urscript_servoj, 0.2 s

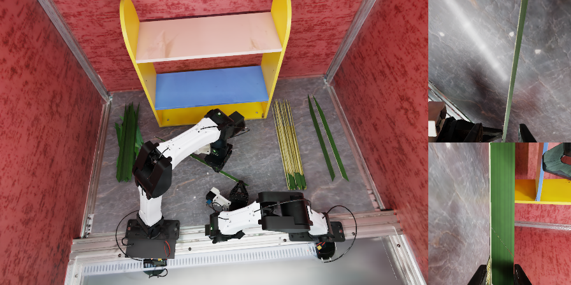R joints 92 123 70 -79 72 46, 151 -26 82, 96 -18 -23, 21 -8 97, 21. L joints -46 109 95 -83 9 -109, 210 54 125, -20 -1 -98, 87 -46 -17, 30. Camera -150 47 968, 48 3 -88, 1 -100 -2
servoj([1.6113, 2.1474, 1.2200, -1.3707, 1.2480, 0.8055]) # right
rq_move(195) # right
servoj([-0.7951, 1.8985, 1.6600, -1.4558, 0.1507, -1.8937]) # left
rq_move(168) # left

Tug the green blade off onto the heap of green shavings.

servoj([1.6113, 2.1532, 1.2489, -1.4378, 1.2796, 0.8257]) # right
rq_move(255) # right
servoj([-0.7975, 1.9184, 1.6752, -1.4733, 0.1660, -1.8961]) # left
